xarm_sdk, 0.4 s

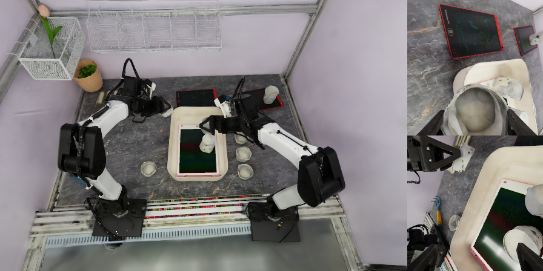R 294 -35 186, 24 80 -54, 42 -59 -69, 91. L 402 165 152, 46 -54 -71, -10 -82 56, 61. Camera -171 -7 916, 50 -1 -87, 2 -100 2
right.set_servo_cartesian([293.5, -35.2, 186.3, -128.3, -28.6, 4.2])
right.set_gripper_position(845)
left.set_servo_cartesian([401.6, 165.2, 151.8, 141.4, -25.3, 12.0])
left.set_gripper_position(567)

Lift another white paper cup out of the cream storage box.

right.set_servo_cartesian([291.4, -58.2, 155.1, -156.3, -32.9, 21.3])
right.set_gripper_position(850)
left.set_servo_cartesian([427.8, 231.7, 104.2, 169.9, -28.9, 2.4])
left.set_gripper_position(534)
